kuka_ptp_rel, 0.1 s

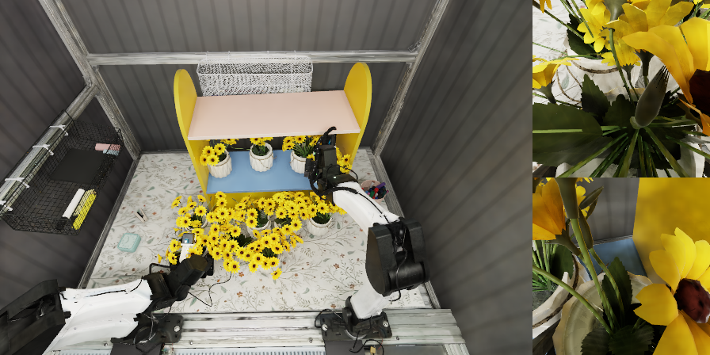R joints 11 93 68 -11 21 14, 471 -262 203, 81 -18 -56, -22 -98 0, 89. L joints -55 64 10 3 -40 -36, 219 186 53, 81 -3 -59, -5 -100 -2, 89. Camera -123 -58 879, 63 0 -78, -1 -100 -2

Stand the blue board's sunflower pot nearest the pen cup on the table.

R: PTP_REL {A1 0.06, A2 0.11, A3 0.17, A4 -0.15, A5 0.15, A6 0.16}
R: GRIP(71.7)
L: PTP_REL {A1 0.06, A2 -0.17, A3 0.04, A4 0.04, A5 0.08, A6 -0.03}
L: GRIP(91.8)
